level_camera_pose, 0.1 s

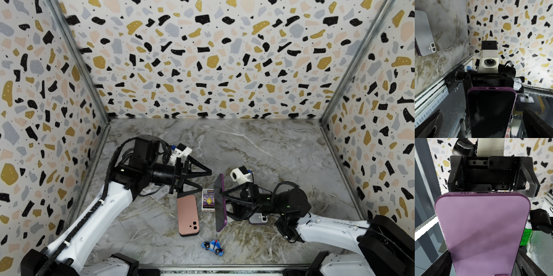R 52 596 284, -97 -25 -7, -25 97 -1, 71. L -7 593 346, 96 26 -1, 26 -96 3, 88. Camera 889, 1 76 65, 100 -1 0
R513649321403475493475597499071 L498648337596526499526404503088

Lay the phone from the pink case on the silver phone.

R513649321403475493475597499053 L496646335597526498526403502089
